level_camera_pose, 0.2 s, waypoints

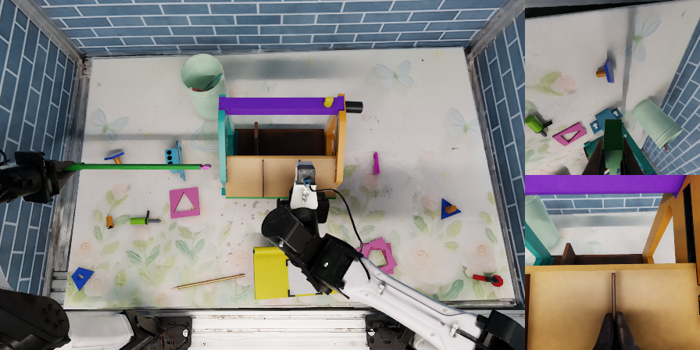R 67 711 174, 0 50 87, 100 0 -1, 3. L -445 698 206, 28 83 48, 0 -50 87, 14. Camera 868, -2 97 26, 100 2 0
R517678293500550587600500499003 L389675301528583548500450587014

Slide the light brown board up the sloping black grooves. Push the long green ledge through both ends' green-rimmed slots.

R516677296500549587600501500000 L389675301528583548500450587000
